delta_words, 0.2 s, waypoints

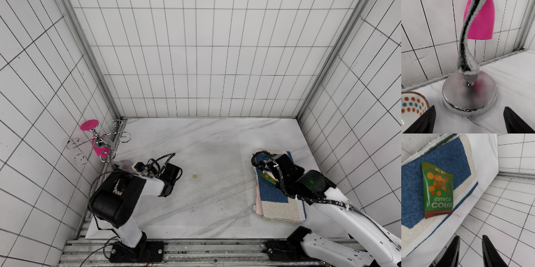R 344 661 364, 38 65 65, 31 -76 58, 27. L -294 782 417, -87 18 46, 47 1 88, 78. Camera 879, 0 76 65, 100 0 0

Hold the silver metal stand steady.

R right 0 tipaway 0 open 1 L left 10 away 8 ccw 1 open 1
